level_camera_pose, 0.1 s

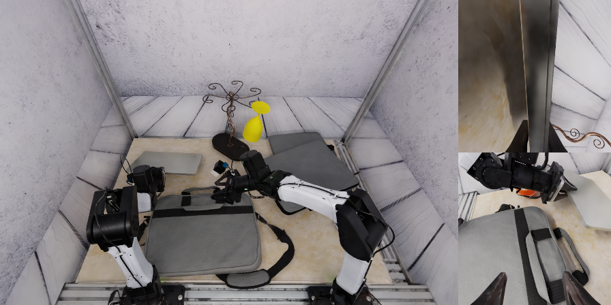R -40 693 435, -85 51 10, 17 11 98, 56. L -291 790 593, 4 43 90, 3 -90 43, 13. Camera 876, 1 75 66, 100 -1 0
R490673359415551510517511598056 L427697398504543590503410543013

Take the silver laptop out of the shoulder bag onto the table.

R492682359420560508519512597056 L428691401507534594502406534000
